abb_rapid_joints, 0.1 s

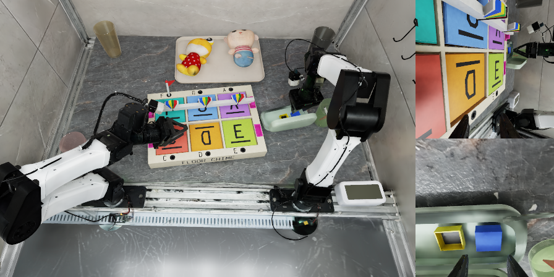R joints -4 106 73 -56 1 -20, 336 -333 55, 0 -2 -100, 26 -97 2, 39. L joints -32 52 15 3 27 -63, 195 90 120, 38 -79 -48, 7 -50 86, 28. Camera -197 -1 840, 45 1 -89, 2 -100 1
T_ROB_R: MoveAbsJ [-4.2,106.0,72.7,-56.1,0.7,-19.7], vmax, fine, tool0;
T_ROB_R: g_MoveTo 38.6;
T_ROB_L: MoveAbsJ [-32.0,51.6,15.4,3.0,27.5,-62.8], vmax, fine, tool0;
T_ROB_L: g_MoveTo 27.6;

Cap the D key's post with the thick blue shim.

T_ROB_R: MoveAbsJ [-4.6,107.2,72.3,-54.9,-0.1,-20.5], vmax, fine, tool0;
T_ROB_R: g_MoveTo 39.1;
T_ROB_L: MoveAbsJ [-32.4,51.9,14.7,4.2,27.3,-62.7], vmax, fine, tool0;
T_ROB_L: g_MoveTo 27.1;
